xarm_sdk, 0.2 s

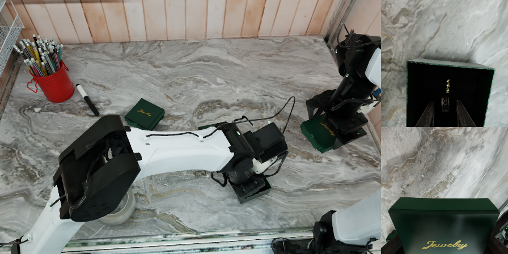R 253 -350 135, 0 0 -100, -93 -36 0, 84. L 178 -157 31, 12 -26 -96, -92 -40 0, 27. Camera -110 1 719, 56 -4 -83, -6 -100 1
right.set_servo_cartesian([252.9, -350.0, 135.3, 179.9, 0.2, -69.0])
right.set_gripper_position(765)
left.set_servo_cartesian([178.2, -157.4, 30.9, -179.9, -16.6, -66.3])
left.set_gripper_position(250)

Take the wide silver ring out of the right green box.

right.set_servo_cartesian([253.0, -350.0, 135.3, 179.9, 0.1, -69.0])
right.set_gripper_position(726)
left.set_servo_cartesian([177.3, -155.4, 29.8, -179.9, -16.3, -66.3])
left.set_gripper_position(241)
